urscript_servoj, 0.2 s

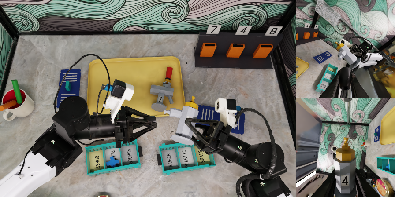R joints 22 43 20 32 -40 93, 214 -100 304, 46 88 13, 12 8 -99, 40. L joints -35 69 46 15 48 -31, 217 -7 312, 11 -99 -9, -79 -14 59, 24. Camera 3 2 901, 43 -1 -90, 0 -100 0
servoj([0.3779, 0.7570, 0.3543, 0.5665, -0.6987, 1.6210]) # right
rq_move(146) # right
servoj([-0.6134, 1.1978, 0.8061, 0.2578, 0.8354, -0.5417]) # left
rq_move(189) # left

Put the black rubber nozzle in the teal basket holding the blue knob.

rq_move(255) # right
servoj([-0.5113, 1.1654, 0.9137, -0.1963, 0.9424, -0.2074]) # left
rq_move(255) # left
